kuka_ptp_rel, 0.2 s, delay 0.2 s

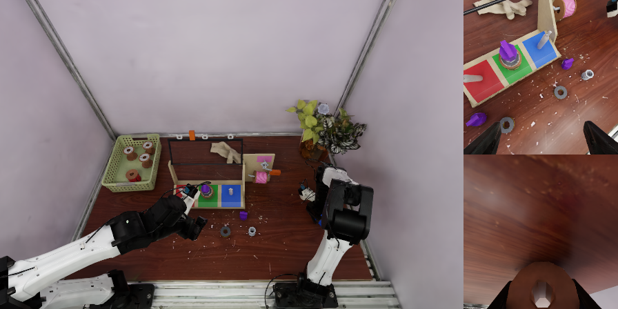R joints -16 109 69 -59 11 -48, 270 -422 27, -23 -15 -96, 53 -85 0, 53. L joints -56 64 53 -38 -13 -20, 204 63 201, 54 -42 -73, -55 -83 7, 85. Camera -112 -68 900, 63 0 -77, -1 -100 -1

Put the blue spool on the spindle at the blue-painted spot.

R: PTP_REL {A1 -0.42, A2 -3.07, A3 -0.84, A4 -1.69, A5 -1.97, A6 1.74}
R: GRIP(12.4)
L: PTP_REL {A1 -4.01, A2 2.43, A3 4.17, A4 1.58, A5 -6.15, A6 -2.59}
L: GRIP(86.0)
